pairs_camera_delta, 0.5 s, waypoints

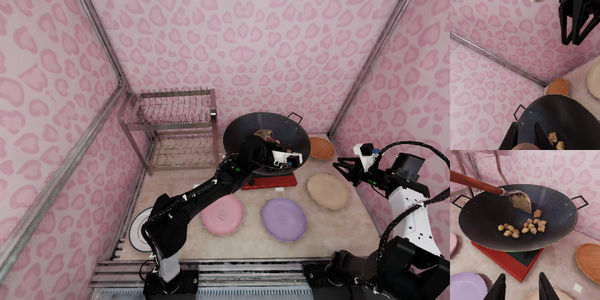R 431 49 710, -61 -35 71, 77 -49 42, 30. L 235 -5 684, 89 -29 34, 20 94 28, 18. Camera 871, -3 -66 -75

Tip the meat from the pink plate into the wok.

R: position x=-1 y=+0 z=-1 rotation rx=-0.6 ry=-0.1 rz=+0.0 grip=+1 | L: position x=-2 y=-2 z=-4 rotation rx=+0.1 ry=+0.8 rz=-0.3 grip=-18
